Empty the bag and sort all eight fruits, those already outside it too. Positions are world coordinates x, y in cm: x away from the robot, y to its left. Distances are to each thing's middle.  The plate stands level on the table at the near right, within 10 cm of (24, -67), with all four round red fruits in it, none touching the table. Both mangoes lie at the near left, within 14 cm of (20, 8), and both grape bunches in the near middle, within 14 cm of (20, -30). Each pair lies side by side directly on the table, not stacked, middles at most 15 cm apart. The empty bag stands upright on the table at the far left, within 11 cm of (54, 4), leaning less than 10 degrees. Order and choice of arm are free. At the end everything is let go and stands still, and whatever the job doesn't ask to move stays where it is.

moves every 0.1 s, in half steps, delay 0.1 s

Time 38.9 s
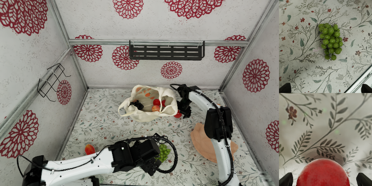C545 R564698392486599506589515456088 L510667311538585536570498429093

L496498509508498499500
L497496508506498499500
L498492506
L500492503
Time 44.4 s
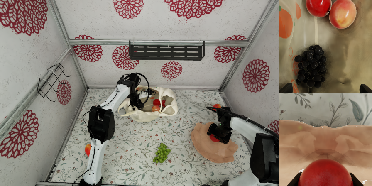C545 R611695346511598514580500440059 L497674398527593525528518406089

hold
hold
hold
R498500499500500500518 L489512517504512495500
R498500499500500500518 L480524533507522488500
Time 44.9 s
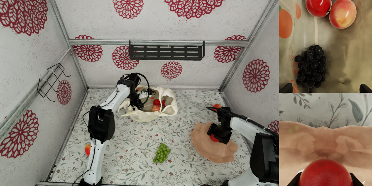C545 R611695346511598514580500439060 L497674398528593525527518405089

R500498500500500500516 L478528551509536482505
L482528564509546479505
R498484499 L502534557507546480500
R498470499 L517544533505542484500
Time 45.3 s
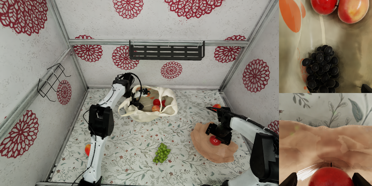C545 R611695346511599513580499439076 L492681411540588524512520403093

R494438495500498500500 L525552504498530489500
R491402498504494498500 L524552495498520493500
R470384493518472493500 L524542498501512496500
R451384482528450489500 L523540500502508497500
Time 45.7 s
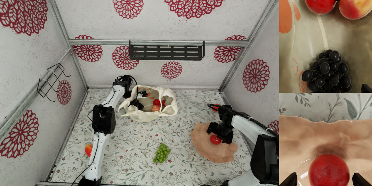C545 R609684346512598518583501444076 L493689411544588519505519402093

R430398469534432485500 L520542500501506496500
R424414465534426485500 L520544500
R423418469537426485500 L519540502
R418414475540426487500 L517538501
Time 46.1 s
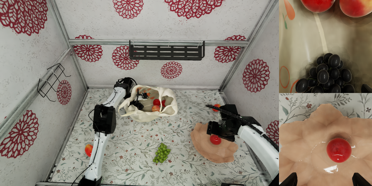C545 R598669340509591541597501477076 L495694412545587519504519402093

R426420481536436492500 L515526497
R434428485531448496500 L514518495
R456458492517466501500 L510514493
R471478495509480502500 L509514494
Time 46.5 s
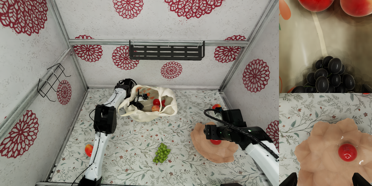C545 R591660338502584555600498499076 L495695412546587519504519402093

R483488499505488504500 L509514494
R484488501505492504500 L509512494
R484488501504492505500 L508512493
R484488501504494505500 L505510494
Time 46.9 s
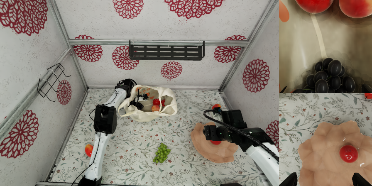C545 R590660338501584555600498502076 L496696412546587519503520402093

R487488500505494504500 L505506494
R492488501505496504500
R496490502
R498492503
